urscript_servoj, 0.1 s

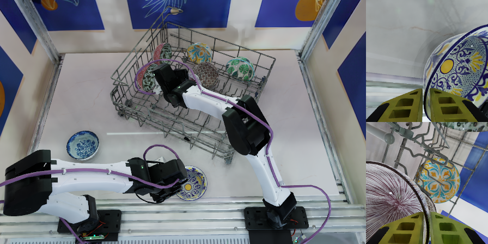R joints 42 130 104 -17 48 -72, 513 -14 143, 86 -22 -47, 51 17 84, 5. L joints -74 79 41 -30 -3 -96, 89 28 59, 16 -33 -93, 36 -86 37, 5. Camera -179 -4 938, 52 0 -86, -2 -100 -1
servoj([0.7409, 2.2772, 1.8180, -0.2903, 0.8335, -1.2524]) # right
rq_move(242) # right
servoj([-1.2884, 1.3835, 0.7133, -0.5191, -0.0563, -1.6677]) # left
rq_move(243) # left

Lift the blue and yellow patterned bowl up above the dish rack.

servoj([0.7392, 2.2826, 1.8214, -0.3109, 0.8296, -1.2478]) # right
rq_move(255) # right
servoj([-1.2894, 1.3288, 0.7719, -0.5651, -0.0618, -1.6658]) # left
rq_move(255) # left
